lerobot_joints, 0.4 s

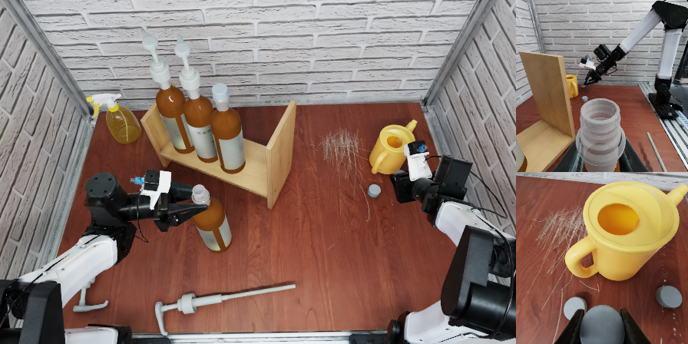R joints -20 92 46 3 -25 -20, 405 -383 97, 75 15 -64, 18 -98 -3, 31. L joints -5 81 33 48 80 0, 275 113 249, 8 -100 0, -100 -8 1, 29. Camera -49 -22 892, 52 2 -86, -2 -100 -3
{"right_j1.pos": -20.0, "right_j2.pos": 92.3, "right_j3.pos": 45.5, "right_j4.pos": 2.7, "right_j5.pos": -24.7, "right_j6.pos": -19.7, "right_grip.pos": 35, "left_j1.pos": -4.8, "left_j2.pos": 80.8, "left_j3.pos": 33.1, "left_j4.pos": 47.6, "left_j5.pos": 80.2, "left_j6.pos": -0.1, "left_grip.pos": 33}

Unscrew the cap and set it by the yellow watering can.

{"right_j1.pos": -20.9, "right_j2.pos": 100.5, "right_j3.pos": 42.8, "right_j4.pos": 15.9, "right_j5.pos": -18.0, "right_j6.pos": -14.5, "right_grip.pos": 0, "left_j1.pos": -4.8, "left_j2.pos": 80.8, "left_j3.pos": 33.1, "left_j4.pos": 47.6, "left_j5.pos": 80.2, "left_j6.pos": -0.1, "left_grip.pos": 0}
